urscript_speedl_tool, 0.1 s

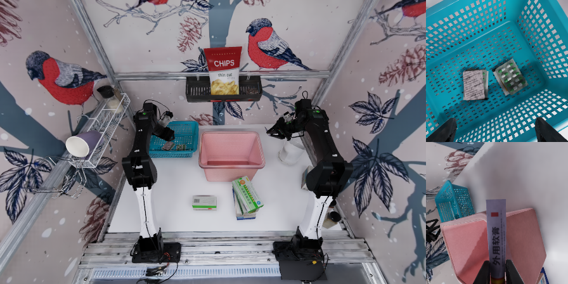R 286 635 600, -60 72 36, 67 69 -27, 14. L -263 718 662, 21 89 41, 88 1 -47, 77. Camera 886, 0 76 65, 100 0 0

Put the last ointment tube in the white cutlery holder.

speedl(in_tool([0.064, 0.043, -0.033, 0.03, 0.12, 0.68]), a=5) # right
rq_move(224) # right
speedl(in_tool([0.000, 0.000, 0.000, 0.00, 0.00, 0.00]), a=5) # left
rq_move(31) # left
